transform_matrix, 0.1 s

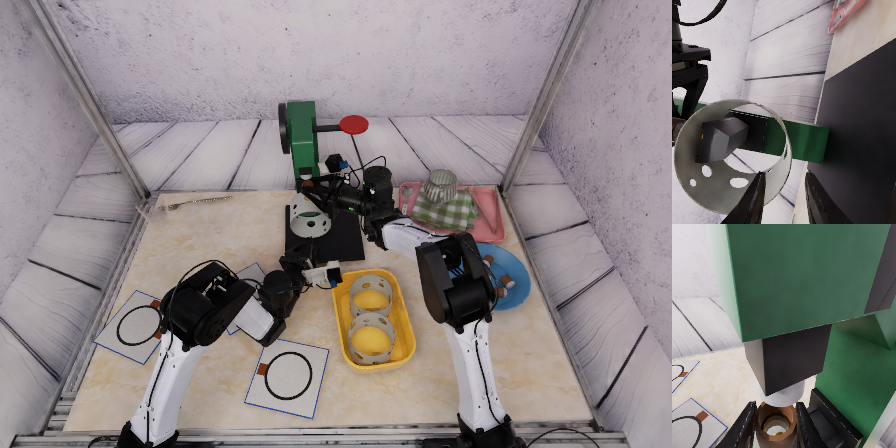R 538 16 235, 42 91 -1, 91 -42 1, 27. L 465 21 95, 93 -36 4, -3 -20 -98, 28. Camera -133 -49 875, 65 0 -76, -2 -100 -2
right matrix: -0.006 0.906 0.424 0.538 0.010 -0.423 0.906 0.016 1.000 0.009 -0.006 0.235; gripper: 0.027
left matrix: -0.359 -0.030 0.933 0.465 -0.913 -0.196 -0.358 0.021 0.194 -0.980 0.043 0.095; gripper: 0.028

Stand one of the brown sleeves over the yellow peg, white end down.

right matrix: -0.001 0.906 0.424 0.543 0.011 -0.424 0.906 0.017 1.000 0.006 -0.009 0.219; gripper: 0.011
